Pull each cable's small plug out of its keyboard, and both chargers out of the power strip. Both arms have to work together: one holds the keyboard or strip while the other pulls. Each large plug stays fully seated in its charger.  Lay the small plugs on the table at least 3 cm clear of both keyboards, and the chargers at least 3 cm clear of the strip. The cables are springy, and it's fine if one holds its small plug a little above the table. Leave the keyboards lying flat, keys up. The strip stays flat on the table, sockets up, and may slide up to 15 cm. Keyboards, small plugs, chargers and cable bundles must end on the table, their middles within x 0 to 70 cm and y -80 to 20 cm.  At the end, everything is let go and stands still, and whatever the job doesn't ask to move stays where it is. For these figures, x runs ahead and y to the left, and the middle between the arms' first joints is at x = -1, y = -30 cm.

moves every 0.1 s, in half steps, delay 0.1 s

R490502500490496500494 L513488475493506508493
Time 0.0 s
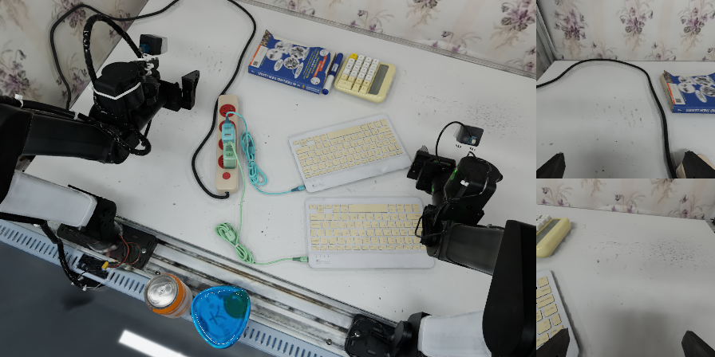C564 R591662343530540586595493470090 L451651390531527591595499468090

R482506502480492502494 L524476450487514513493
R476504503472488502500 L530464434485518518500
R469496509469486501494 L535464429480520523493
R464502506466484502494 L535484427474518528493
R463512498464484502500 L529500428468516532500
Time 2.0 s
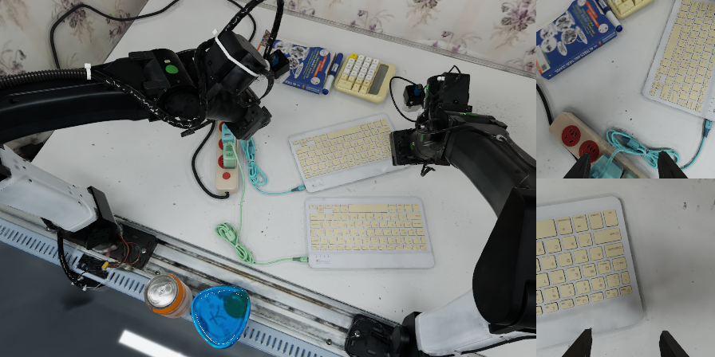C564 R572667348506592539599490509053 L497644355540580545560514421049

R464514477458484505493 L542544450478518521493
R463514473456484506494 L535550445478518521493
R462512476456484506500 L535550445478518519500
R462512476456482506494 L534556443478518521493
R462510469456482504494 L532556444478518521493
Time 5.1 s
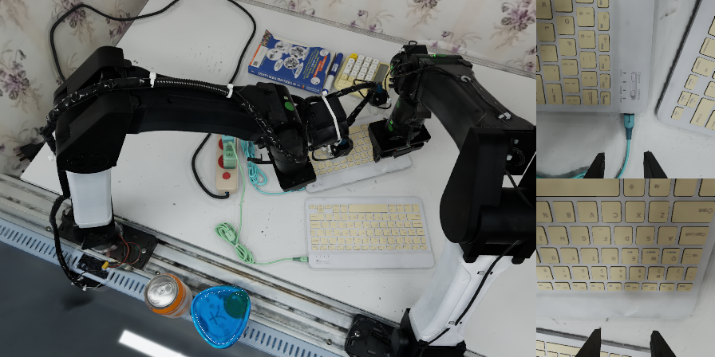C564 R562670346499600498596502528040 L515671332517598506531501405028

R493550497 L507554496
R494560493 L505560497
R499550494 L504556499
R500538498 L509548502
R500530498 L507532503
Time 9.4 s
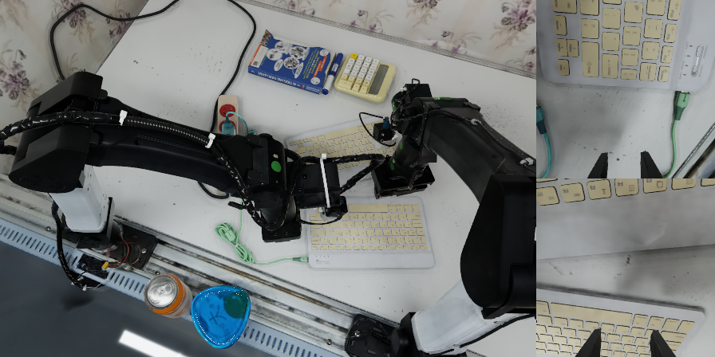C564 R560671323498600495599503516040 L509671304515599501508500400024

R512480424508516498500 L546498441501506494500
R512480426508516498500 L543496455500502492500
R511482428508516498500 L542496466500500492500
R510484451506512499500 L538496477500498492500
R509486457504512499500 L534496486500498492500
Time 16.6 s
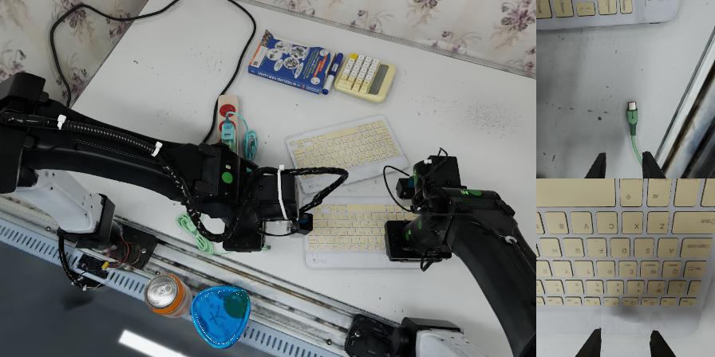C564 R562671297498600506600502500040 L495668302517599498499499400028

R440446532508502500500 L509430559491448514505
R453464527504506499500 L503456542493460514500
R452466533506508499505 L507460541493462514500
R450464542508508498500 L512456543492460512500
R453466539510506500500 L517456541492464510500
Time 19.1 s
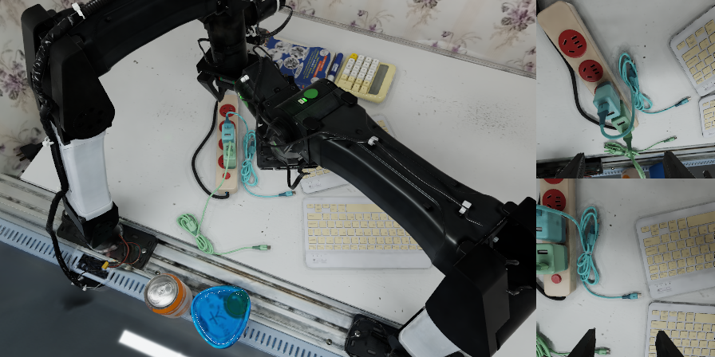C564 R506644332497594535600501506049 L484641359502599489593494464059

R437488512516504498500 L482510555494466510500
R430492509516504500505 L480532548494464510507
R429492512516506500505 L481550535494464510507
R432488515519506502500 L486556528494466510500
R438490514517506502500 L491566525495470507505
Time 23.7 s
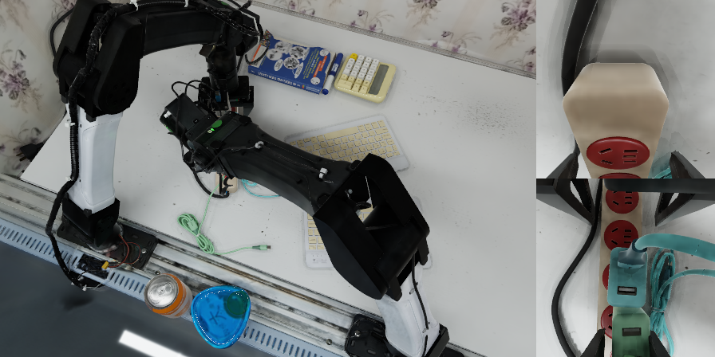C564 R479664346497586550600499506034 L477676373500598482600501505070

R504516501 L497504495
R504514499
R503512495
R503510493
R505510493496500499466 L502500500500500500460
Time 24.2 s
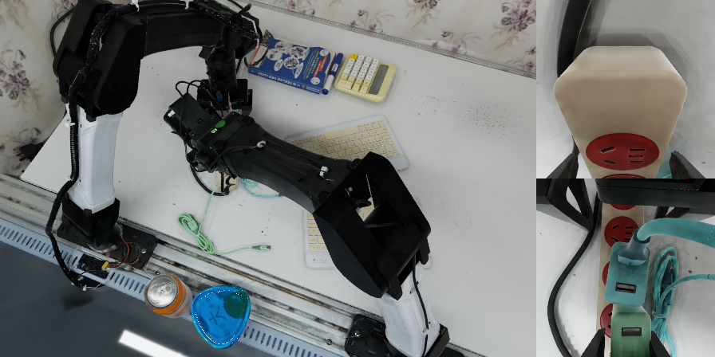C564 R479665347496586550600501508034 L476677372499598481600502504070

R505508495496500499466 L502500500500500500460
R503508493496500499473 L502500500500500500460
R503508493496500499474 L502500500500500498460
R503508493496500499474 L502500500500500498460
R503508493 L502500500500500498460
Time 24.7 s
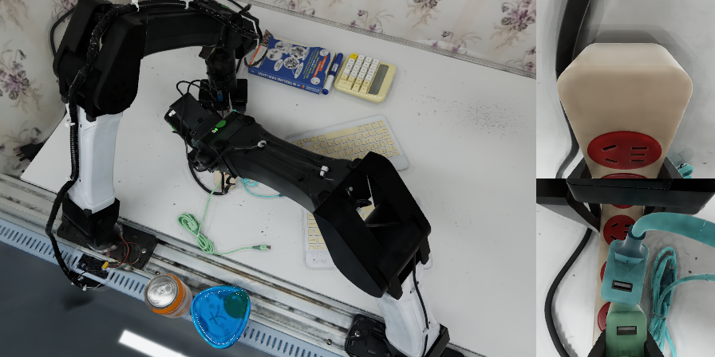C564 R479666347495586550600501508027 L476677372498598481600503504046

R503508493 L502506500
R503508493 L502512500
R503506495 L502518500
R503508495 L502524500
R503506495 L502524498
R503506495 L501522496
R503506495 L502522498
R503506495 L500522498
R503506495 L500522498
R503506495 L502522498
R503506495 L502522498
R505506495 L502522498
R503506495 L500522498
R503506495 L500522498
R503506495 L502522498
R503506495 L502522498
R503506495 L502522498
R503480495496506501490 L500522498
R503454495497514505490 L500522498
R503436495497500497490 L502522498
R501420494501482487490 L501522496
R501418496503494497490 L502522498
R502418498506512507490 L498524500
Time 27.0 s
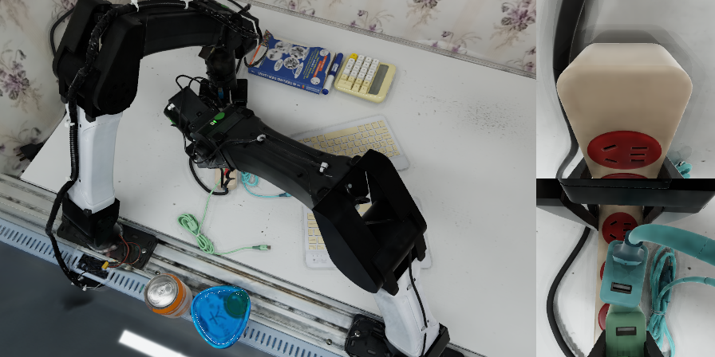C564 R479665346496589546600501507027 L477677371499598481600501504046

R500420502511502502490 L495526503
R498422502513484493490 L495526505
R497422505512494499490 L493528506
R497422505512510508490 L493528506503502505490
R497424505513508505490 L493528506503502505490
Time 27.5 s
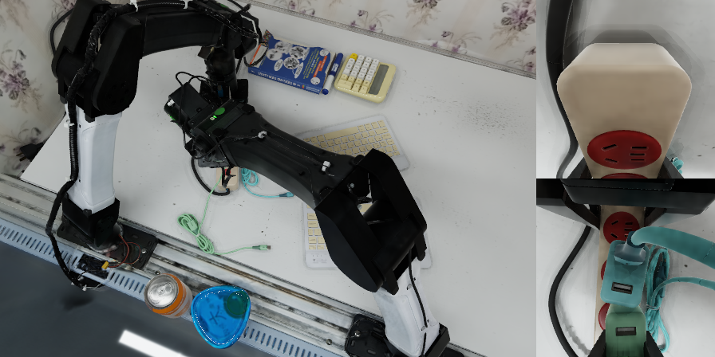C564 R480664346497590543600500508027 L477676371501598479600500504046

R497424505515500501490 L492528508503502505490
R497424507515498501490 L492528508503502505490
R497424507515498501490 L492528508503502505490
R497424505515498501490 L492528508503502505490
R497424505515498501490 L492528508503502505490
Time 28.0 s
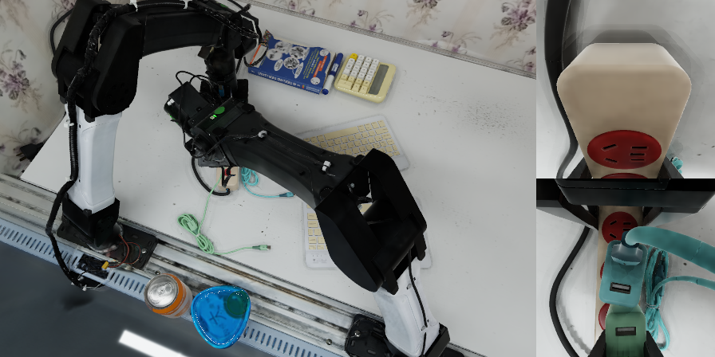C564 R480664346497590543600500506027 L477676371501598479600500504046

R497424507515498501490 L492528508503502505490
R497424507515498501490 L492528508503502505490
R495428507515500503490 L492530508506502507490
R494434510515500503490 L490530512506502507490
R494440512515500505490 L489532515508502508490
R494446512516502507490 L487534517508502508490
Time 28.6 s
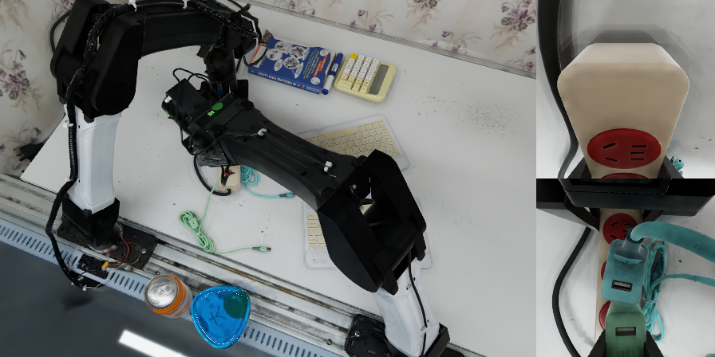C564 R480661345499591542600498508027 L478676369503597477600498505046

R494454512514502507490 L487534517508502510490
R500502508 L490522510504502507490
R499558504491502496490 L490522510504500507490
R498578500486500493490 L490522508504500507490
R498572498487500495490 L490522508504502507490
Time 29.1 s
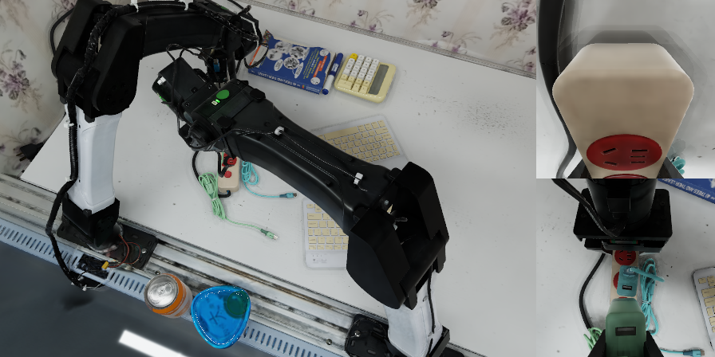C564 R479646346495585553600502507027 L477677370502598479600499504046

R497554497489500496490 L490522510504502507490
R495526497494500501490 L490522508504500507490
R494506499 L490522508504500507490
R498504498 L490522508504502507490
R500504498 L490522508504502507490
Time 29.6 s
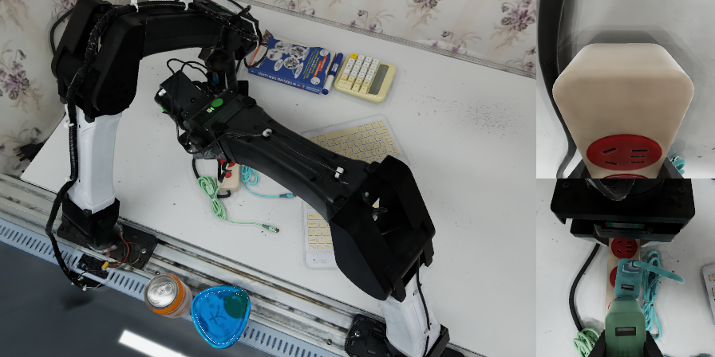C564 R479654346497587550600499508027 L477677370502598479600499504046

R502504498 L490522510504500507490
R503504495 L490522508504502507490
R503504495 L490522510504500507490
R503504495 L490522510504502507490
R503504495 L490522508504502507490
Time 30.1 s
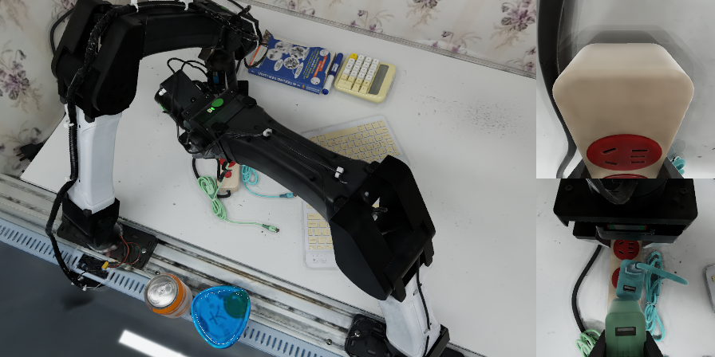C564 R478654347496587550600501507026 L477677370502598479600499504046

R503504495 L490522508504502507490
R503504495 L490522508504500507490
R530464487500508498490 L490522508504500507490
R557424479500518498490 L490522508504502507490
R588400470502526498490 L490522510504502507490
R606378468506530499490 L490522508504502507490
R606386472513530501490 L490522508504500507490
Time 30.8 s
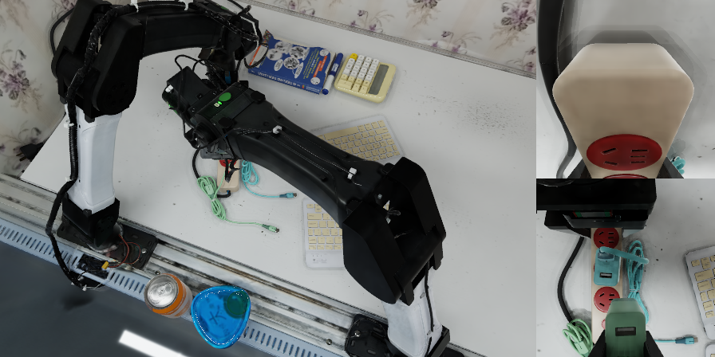C564 R486650343501589546600499500026 L477677370502598479600499504046

R607412474514528499490 L490522510504500507490
R605440475513526495490 L490522510504502507490
R573456488513518495490 L490522508504502507490
R570454491516516497490 L490522510504502507490
R574450492518518498490 L490522510504500507490
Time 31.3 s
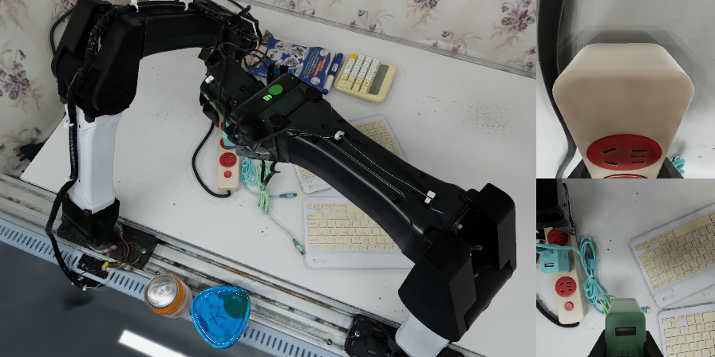C564 R504641337509589545599498486026 L477677370502598479600499504046

R590446488518520500490 L490522508504502507490
R571442496521518501490 L490522508504502507490
R570444495520518500490 L490522508504502507490
R574450492518518498490 L490522510504502507490
R589454484518520496490 L490522510504500507490
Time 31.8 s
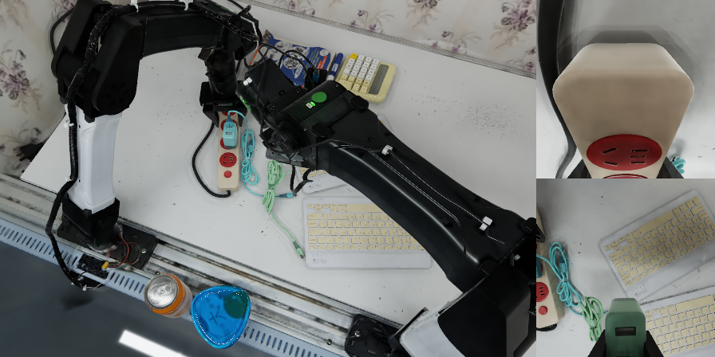C564 R517638332513588545597498475026 L477677370502598479600499504046

R574452492518516496490 L490522508504502507490
R575452489518516496490 L490522510504502507490
R577454489518516496490 L490522510504500507490
R591458484515518495490 L490522508504502507490
R574456490515516495490 L490522508504502507490
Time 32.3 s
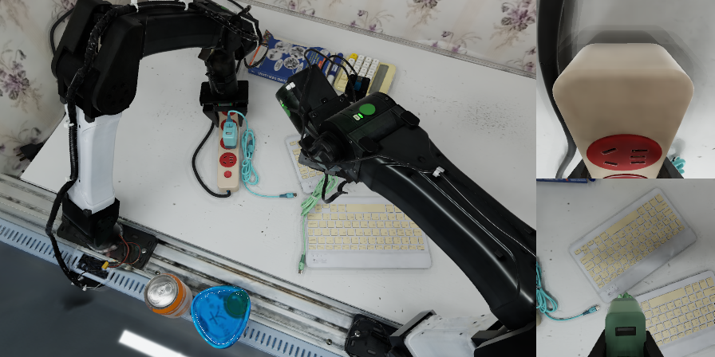C564 R532636328518587545594499465026 L477677370502598479600499504046

R574456490517514494490 L490522508504502507490
R579462488515514493490 L490522510504500507490
R593466483515516493490 L490522508504502507490
R574462492515512493490 L490522508504502507490
R570464493515510493490 L490522508504502507490
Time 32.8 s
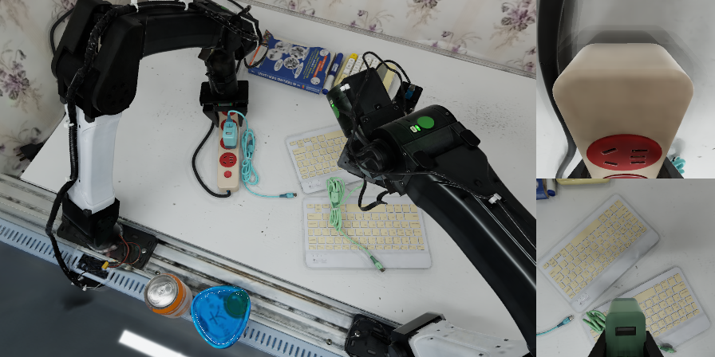C564 R547634324524586544588500453026 L477677370502598479600499504046

R576468493512510491490 L490522510504502507490
R590472488512514491490 L490522508504502507490
R569470495515510493490 L490522508504502507490
R566472500515508495490 L490522508504502507490
R569476505515508495490 L490522508504502507490
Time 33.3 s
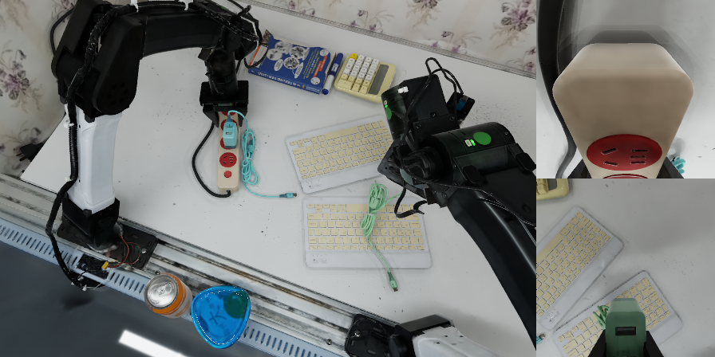C564 R562634319530586541583498444026 L477677370502598479600499504046

R585480506515510493490 L490522508504502507490
R585484516514508491490 L490522508504502507490
R582488529512504489490 L490522508504502507490
R570490538512500489490 L490522508504502507490
R565498553508498488490 L490522508504502507490
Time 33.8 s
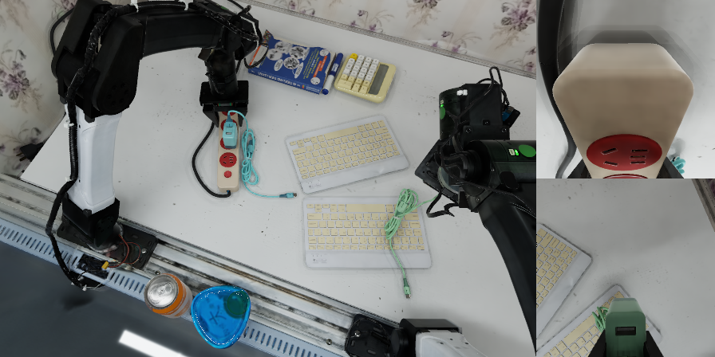C564 R579637318536586537576496435026 L477677370502598479600499504046

R559508565505494485490 L490522508504502507490
R556510569503494485490 L490522508504502507490
R558510575504494483490 L490522508504502507490
R559508579504494483490 L490522510504500507490
R560504583504494481490 L490522508504502507490
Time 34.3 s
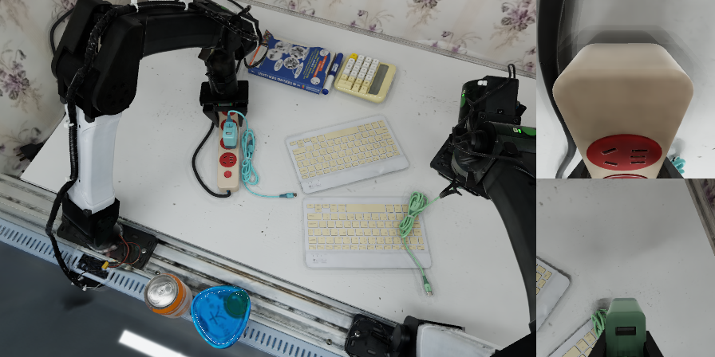C564 R589646325539587530575489435026 L477677370502598479600499504046

R563500588506494480490 L490522510504502507490
R566494592505496478490 L490522508504502507490
R569494589505496476490 L490522508504502507490
R569496587502498473490 L490522508504502507490
R570500585500498471490 L490522510504502507490
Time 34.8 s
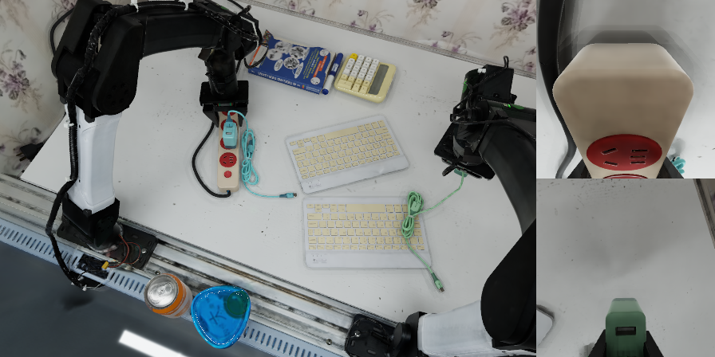C564 R598657336542588524576481437026 L477677370502598479600499504046

R562494576500498471490 L490522508504502507490
R562494576495498468490 L490522508504502507490
R562492576490498463490 L490522510504502507490
R559492579484500456490 L490522508504502507490
R553492570479500451490 L490522508504502507490
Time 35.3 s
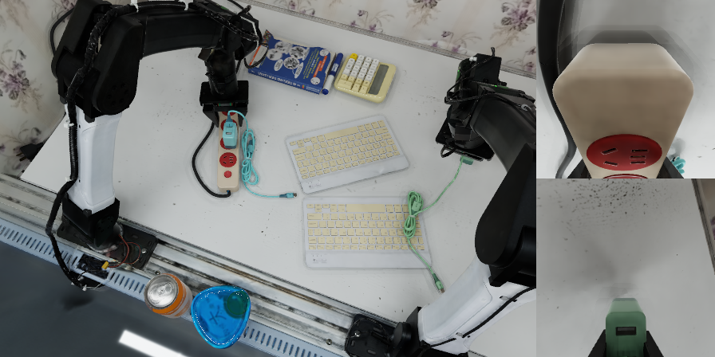C564 R607665348551585516574467441026 L477677370502598479600499504046

R540488559474500448490 L490522508504502507490
R530482553469498445490 L490522510504502507490
R529480547467500444490 L490522508504502507490
R530480542465500442490 L490522508504502507490
R529480539465502442490 L490522508504502507490
